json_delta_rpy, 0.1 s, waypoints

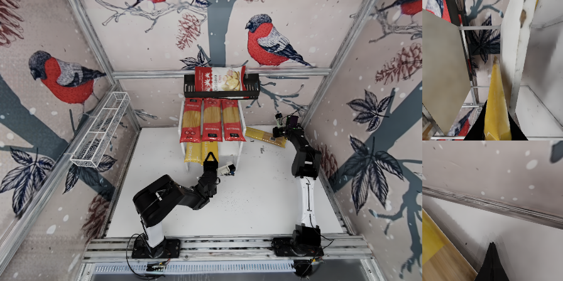R 684 -368 23, 71 20 -67, 26 -97 -1, 0. L 370 64 192, 100 -2 1, 1 2 -100, 17. Camera -118 58 900, 64 0 -77, -1 -100 -1

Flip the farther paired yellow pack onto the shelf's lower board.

{"right": {"position": {"x": -10.6, "y": 4.0, "z": -16.8}, "rotation": {"roll": -0.8, "pitch": 2.9, "yaw": 0.2}}, "left": {"position": {"x": -4.0, "y": 2.0, "z": -17.3}, "rotation": {"roll": -0.5, "pitch": 0.9, "yaw": -0.9}, "grip": 0.00}}
